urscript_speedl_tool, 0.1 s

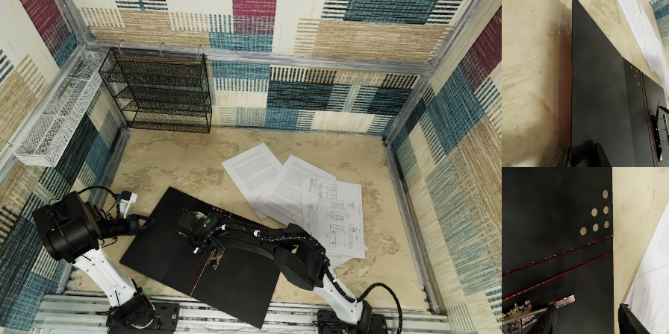R -60 916 386, 17 82 55, 41 -56 72, 50. L -325 943 415, 76 49 42, 62 -73 -28, 18. Camera 967, 2 82 57, 100 -3 0

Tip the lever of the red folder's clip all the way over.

speedl(in_tool([-0.037, 0.042, -0.047, 0.04, -0.03, -0.04]), a=5) # right
rq_move(120) # right
speedl(in_tool([0.000, 0.000, 0.000, 0.00, 0.00, 0.00]), a=5) # left
rq_move(218) # left
